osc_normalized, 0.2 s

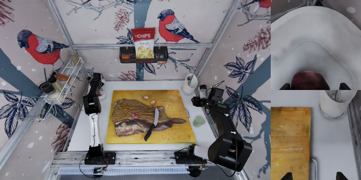R 344 -393 197, 70 0 -72, -1 -100 0, 53. L 632 456 39, 53 37 -76, 76 -60 24, 60. Camera -126 62 876, 65 0 -76, -1 -100 -1

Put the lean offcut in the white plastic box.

[0.000, 0.000, 0.000, 0.000, 0.000, 0.000, -0.26, 0.003, 0.001, 0.006, 0.000, 0.000, 0.000, -0.42]
